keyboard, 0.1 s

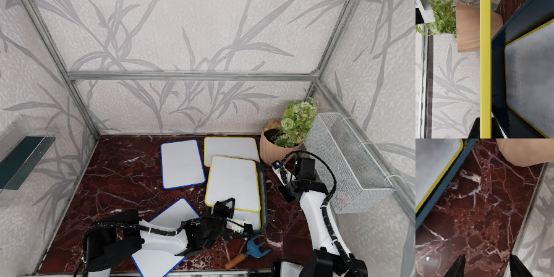R 341 737 429, 14 85 51, 83 -38 40, 43. L 107 739 368, 54 21 82, -5 98 -22, 6. Camera 888, 2 73 69, 100 -2 0

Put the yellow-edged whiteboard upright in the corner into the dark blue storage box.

L> d3 s1 x6
